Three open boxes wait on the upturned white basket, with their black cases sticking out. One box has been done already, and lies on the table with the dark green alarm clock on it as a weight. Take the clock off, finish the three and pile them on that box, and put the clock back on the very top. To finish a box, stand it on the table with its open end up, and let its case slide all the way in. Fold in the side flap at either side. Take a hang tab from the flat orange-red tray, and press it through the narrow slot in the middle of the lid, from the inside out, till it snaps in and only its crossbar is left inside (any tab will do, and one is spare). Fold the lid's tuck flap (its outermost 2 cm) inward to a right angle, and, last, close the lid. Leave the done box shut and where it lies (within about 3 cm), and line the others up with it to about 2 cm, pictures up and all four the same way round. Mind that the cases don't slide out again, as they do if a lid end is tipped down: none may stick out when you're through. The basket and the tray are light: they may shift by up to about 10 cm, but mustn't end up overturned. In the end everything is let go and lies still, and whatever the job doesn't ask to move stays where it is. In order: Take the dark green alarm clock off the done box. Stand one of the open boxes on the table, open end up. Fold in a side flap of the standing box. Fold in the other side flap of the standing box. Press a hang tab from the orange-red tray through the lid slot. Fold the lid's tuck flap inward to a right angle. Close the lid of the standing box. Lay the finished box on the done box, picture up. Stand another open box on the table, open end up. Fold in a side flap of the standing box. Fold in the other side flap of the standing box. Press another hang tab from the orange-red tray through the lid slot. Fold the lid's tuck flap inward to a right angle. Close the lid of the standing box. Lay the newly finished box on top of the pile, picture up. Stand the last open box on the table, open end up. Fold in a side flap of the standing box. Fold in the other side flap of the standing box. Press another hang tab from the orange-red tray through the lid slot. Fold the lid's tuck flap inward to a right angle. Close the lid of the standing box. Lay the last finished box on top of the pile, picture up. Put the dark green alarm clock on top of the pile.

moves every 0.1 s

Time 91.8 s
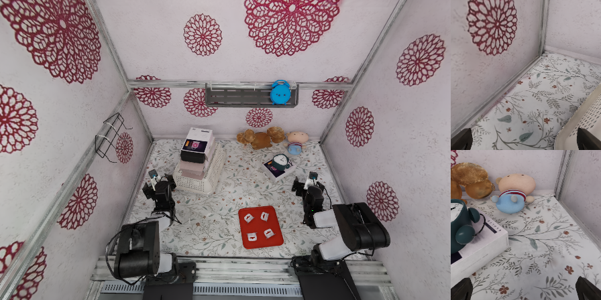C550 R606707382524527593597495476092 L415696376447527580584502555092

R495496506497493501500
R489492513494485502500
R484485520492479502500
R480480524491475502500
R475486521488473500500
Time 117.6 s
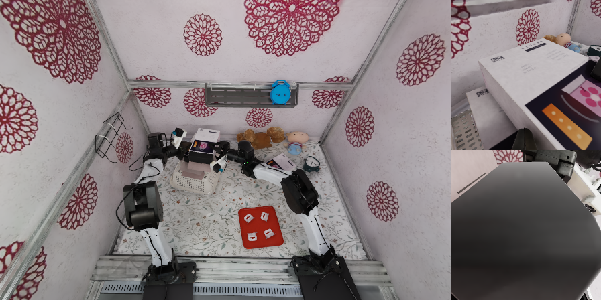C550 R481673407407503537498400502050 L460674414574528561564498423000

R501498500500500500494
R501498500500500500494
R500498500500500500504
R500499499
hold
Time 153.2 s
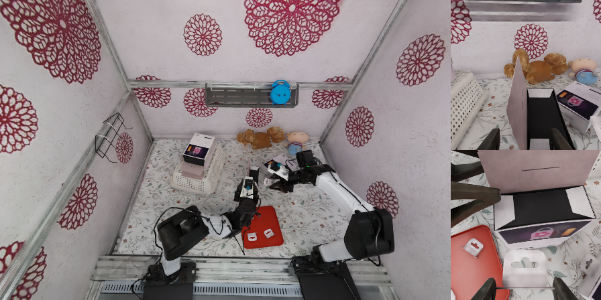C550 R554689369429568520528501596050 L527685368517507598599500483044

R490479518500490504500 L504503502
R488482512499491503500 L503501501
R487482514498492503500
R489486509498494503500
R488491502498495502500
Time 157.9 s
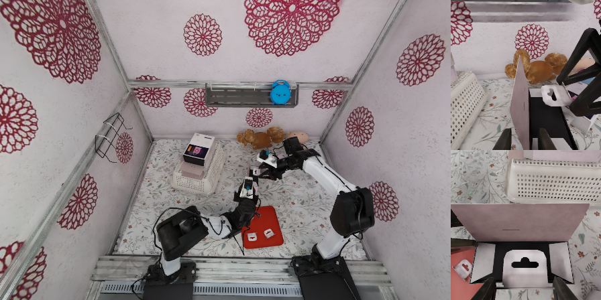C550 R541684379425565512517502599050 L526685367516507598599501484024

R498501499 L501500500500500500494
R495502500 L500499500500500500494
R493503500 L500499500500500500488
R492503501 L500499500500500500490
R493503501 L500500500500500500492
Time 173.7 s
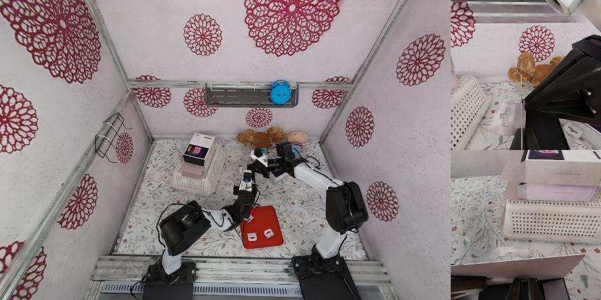C550 R528685385411543515517502598006 L525684375514506599599500486003

R498501499 L504501498
L504501498
L504501499
L504501499
R511498497499500499500 L503501499
R522495495499500498500 L503501499
R526490494498500493500 L503501499
R527484493497500488500 L502501499
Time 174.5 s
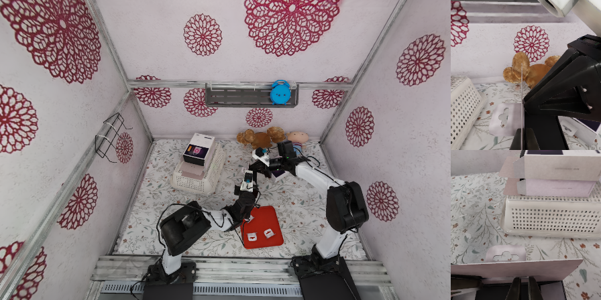C550 R531685385413546514518503598006 L528684374518506598598500482003

R523477492498499483500 L495500502500498500514
R520474490497498480500 L488500505500495500514
R516475489496498480500 L484499507500493500510
R514482485493499479500 L473492512502488498500
R515495483491499484500 L467487516503484497500
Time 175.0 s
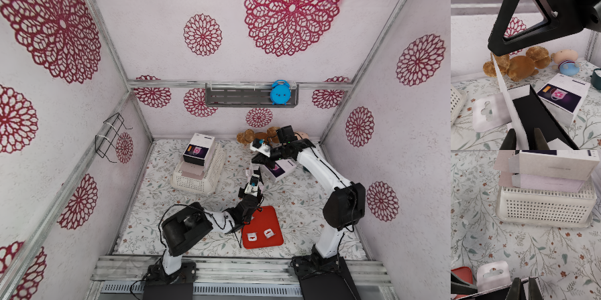C550 R533673387424564515517497599006 L535688371530511595595503469016

R514497484491500486506 L465486512504483496500
R513496486492501489506 L463486509504482496500
R509491489494500490500 L463486507504482496500
R508488489496500493500 L462486506504482496500
R510491489496500495500 L461486505504481496500
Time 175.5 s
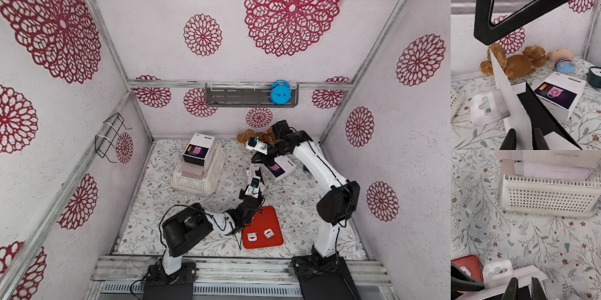C550 R532671385433574512517499599011 L536689369532511594595503468016

R512496489496500497500 L459486505504481496500
R511497491496500499500 L459486505504480496500
R510497493497500500500 L458485505504480496500
R509495494 L458484508504480496500
R509494494 L457484511504480496500
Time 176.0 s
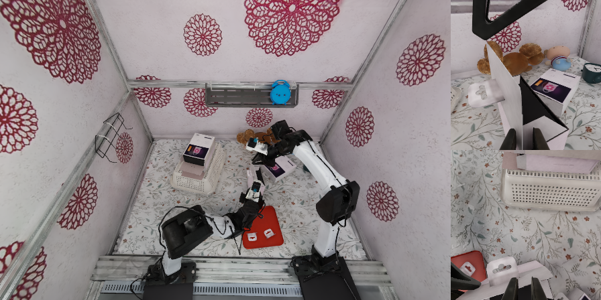C550 R533672384436576510517501599011 L537690365534512593594504466016

R507494494 L457483515504479495500
R505493495 L456482516504479495500
R504492497 L457482516504479495500
R502492498 L457482516504479495500
R500492498 L461482514504480495500
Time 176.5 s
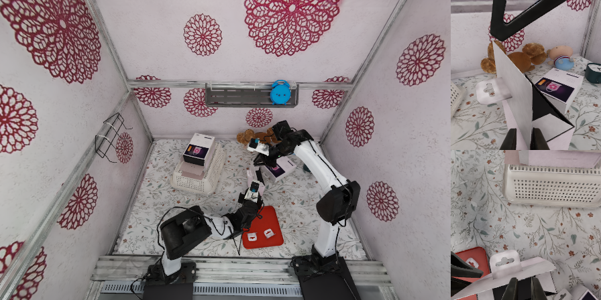C550 R535672383436576509517503599011 L534689365531511594595504469016

R499492498 L466483513504482495500
R499493498 L474486510504485496500
R499496499 L481491506503488497500
L486494503502491498500
L490496502502493499500
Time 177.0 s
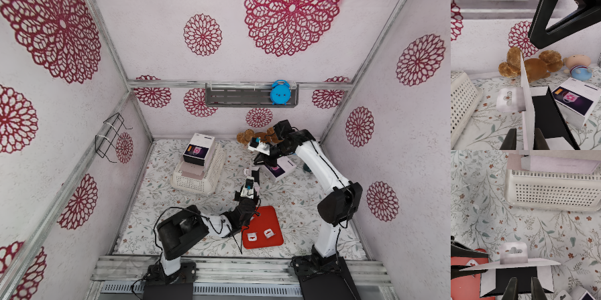C550 R534670382434575509516502599011 L528686368520508598598501480016

L493497501501495500500
L496498501
hold
hold
hold
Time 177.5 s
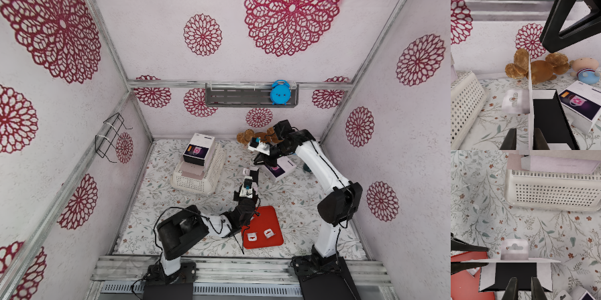C550 R534670382434575509516502599011 L526685368516507598599501484016

L502500500
L502500500
L502500500
L502500500
L502500500
L502500500
L502500500
R490500501499500500517 L503500500
R479499501499500500517 L505500499
R471498503500500500526 L505500499500501500494
R465502503499500499518 L504500500500501500494
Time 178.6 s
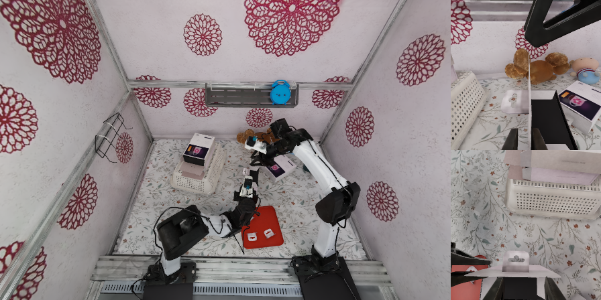C550 R529667382433573509515501599040 L526685368516507598599501484011

R475510505498502498527 L502501501500500500492
R487516507498503497518 L502502500500501500494
R498524507498504497509 L503502500500501500495
R502530506498503497500 L503503500
R504529504498503497500 L503503500
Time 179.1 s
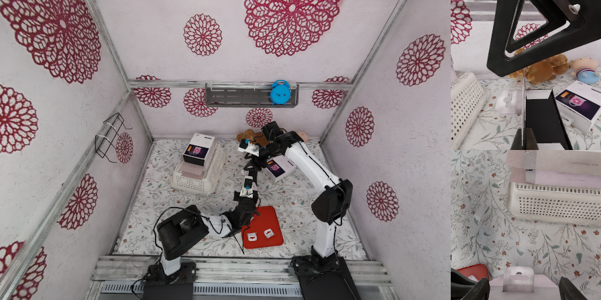C550 R524674382434574507515504599061 L527685368516507598599501484002

R508518503501502500500 L502503500
R510508503503502502500 L502503500500500500504
R511503502503502503500 L502503500
R509497502504501509500 L502503500
R505495501505500515500 L502503501
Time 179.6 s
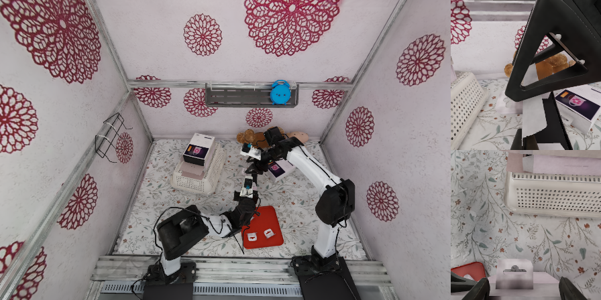C550 R526679382431572509516504599061 L527685368517507598599501483002

R504496500505500520500 L501503501
R504496500505500522500 L501503501
R501497502504500523500 L500502501
R499499502503500523500 L499502500
R497500503502500522500 L499502500
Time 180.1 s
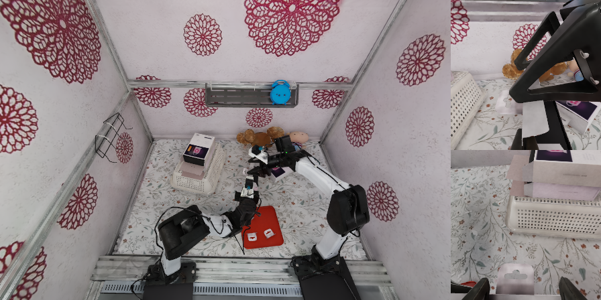C550 R528678382414550513515501599061 L528685368517507598598500483002

R497501503502501520500 L499502500
R498502503501501518500 L499503500
R499503502501501517500 L499502500
R499504502500501515500 L500502500
R500505503500502514500 L501502500
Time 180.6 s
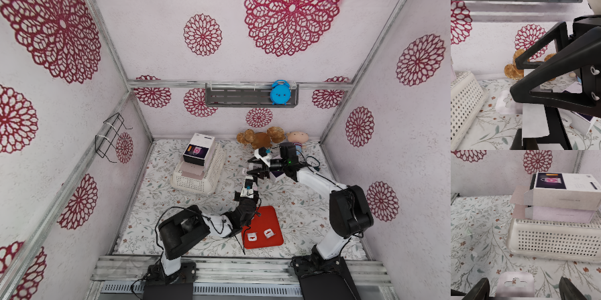C550 R527678382405528513514500599061 L527685368516506599599500484002

R500505503499502509500 L501502500
R500505503498502505500 L501502499
R500506503498502502500 L501502499
R500507503 L501502500
R500509502 L500502500
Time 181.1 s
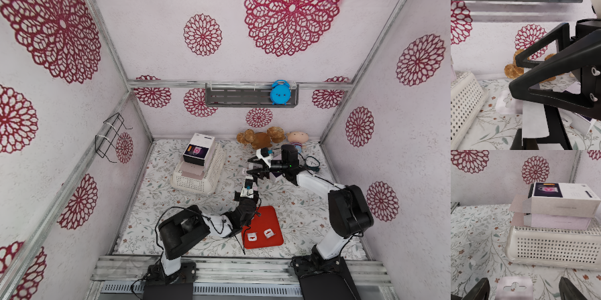C550 R527677382403521515515500599061 L527685368516506599599500484002

R500509502 L500502500
R501509501 L500502499
R501506501 L500502499
R501506501 L500502500
R501506501
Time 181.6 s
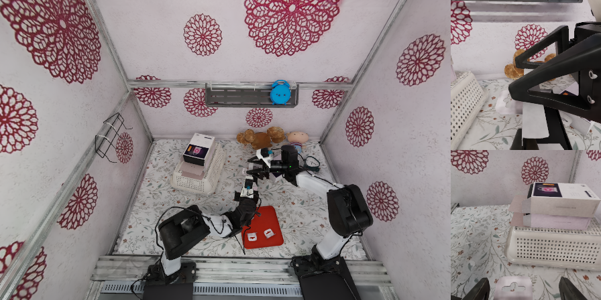C550 R527678382403521515516500599061 L527685368516506599599500484002

R501506500 L500502500
R501506500
R501506500 L500502499
R501506500
R501506500
R501506500
R501506500
R501505500
R501505500
R502497500498500496500
R504488500497500493500
R503485499497500491500
R502484499497501489500
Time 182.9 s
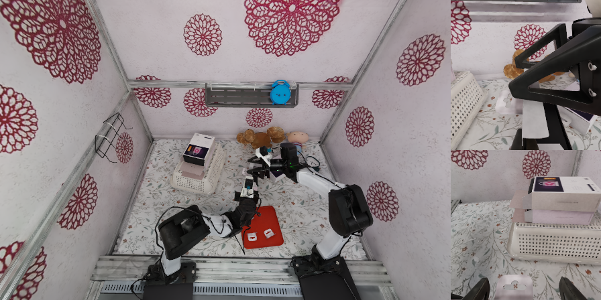C550 R527677383405527513515505599061 L527685368516506598599500483002

R502482499500501489500
R501480499501500488500 L499502500
R497481497502500485500 L498500500500499501514
R494482497503499483500 L498498500500499501514
R491483496504497481500 L499497501500499500518
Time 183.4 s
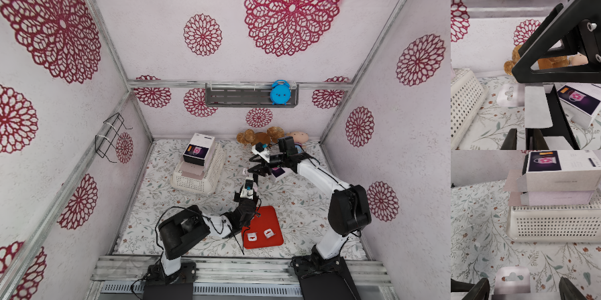C550 R528677383413547513519509598061 L527688368517509598598503483017

R490484495504496479500 L501491502502499498509
R491485495504497479500 L499487491502499496505
R493485494504497482500 L498485482503499496500
R495485494504498485500 L497484477503499496500
R497484496505498491500 L497480482504499495500
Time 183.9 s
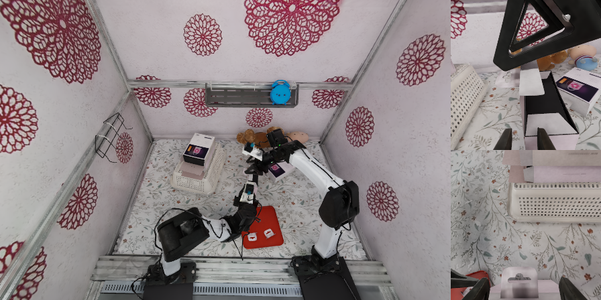C550 R526679381428569508519508598061 L527691363518511598598507481023

R496482498506498493500 L495477487504497493500
R494479500507497495500 L494474490504497492500
R492478501507497496500 L494473489504497492500
R491478501507497498500 L496473489504497491500
R492477501507497499500 L496474490504497491500
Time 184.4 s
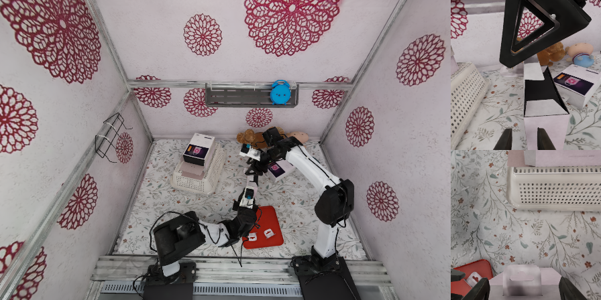C550 R526680381436577506520508598061 L526690358519511598598507481023

R491477501507497499500 L496476491504497492500
R491477502507497500500 L495477491504497492500
R490476501508497500500 L496476492504497492500
R491476502508497502500 L496476495504497492500
R491475502508497503500 L497476498504497491500
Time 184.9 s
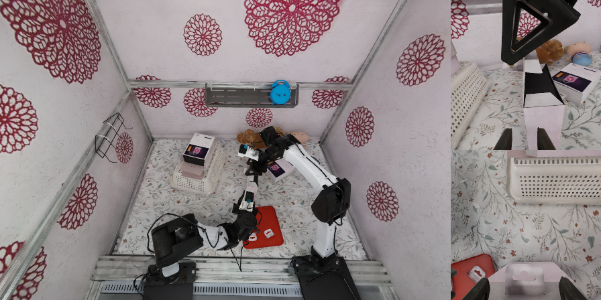C550 R526680380441581505520509598061 L525690355518511598598508481023

R491475503509497505500 L497476500504497491500
R490475504509497505500 L497477500504497491500
R491477503508497505500 L498477500504497491500
R492480503507498505500 L498477500504497491500
R495486503505499504500 L499478500504498492500
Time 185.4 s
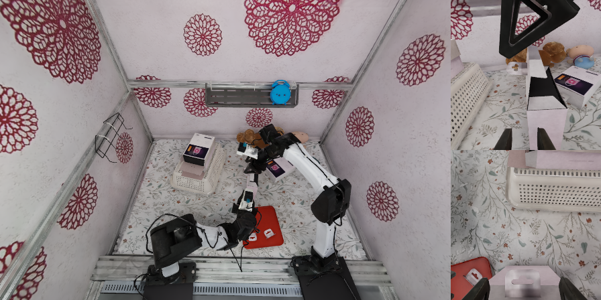C550 R524676381439579508518504598061 L525688355517510598598506483023

R497490501503499503500 L500482500503498493500
R498492499502499503500 L501488500502499495500
R499492498 L502493501
R499493498 L503496501
R500496498 L503497501
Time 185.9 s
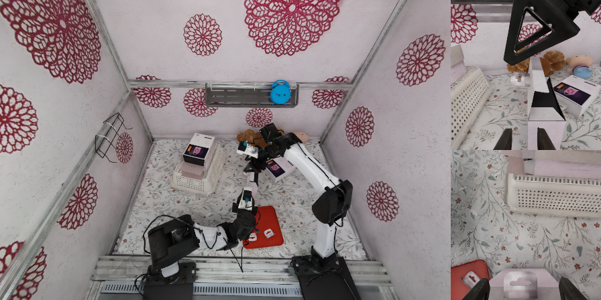C550 R524674381438578509517502599061 L524684355516507599599501484023

L502499501
R500502500
R501503500
R501503500
R501503500
R501503500
R501503500
R501503500
R500503500
R500503500
R502510499498501491500 L492500499
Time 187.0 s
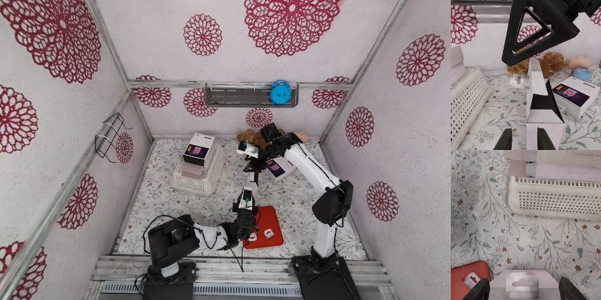C550 R524673381437577509516502599061 L525684355516506599599500484023

R504517500497501483500 L483499498
R505525500497501484500 L475499497
R506533500497501487500 L470499496
R512534498497501490500 L469501498
R513526501498501493500 L470502498
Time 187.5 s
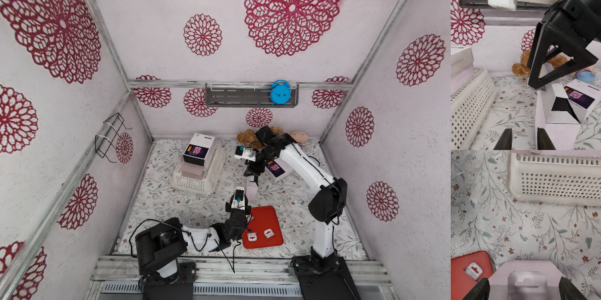C550 R525681379446584505516505599061 L516681354516505599599498484023

R516513503502501496500 L479504498499501503500
R521506503503501498500 L488505498499501503500
R527504501503501498500 L496507498499501504500
R529501501503501498500 L496510498498501505500
R521499501503501499500 L496510498498501505500
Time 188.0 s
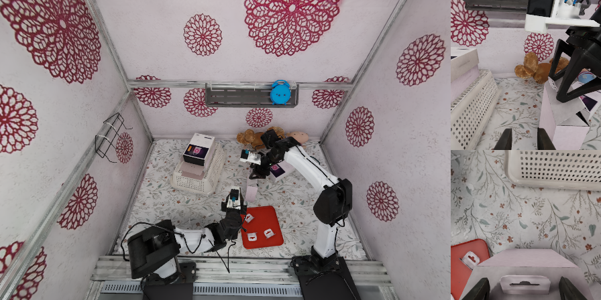C550 R532685378448585505517504598061 L513680354516505599599497484023

R513504500 L496510498498501505500
R508508501 L496508499499500504500
R506509501 L497504499
R505507502 L498501500
R504505503
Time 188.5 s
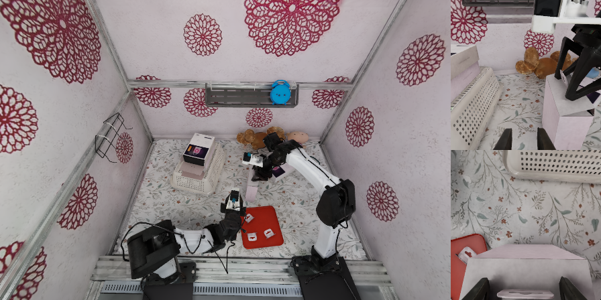C550 R534689378448586505516504599061 L513682354517507598599501483023

R504505502
R504503502
R504504502
R503504502
R503503502
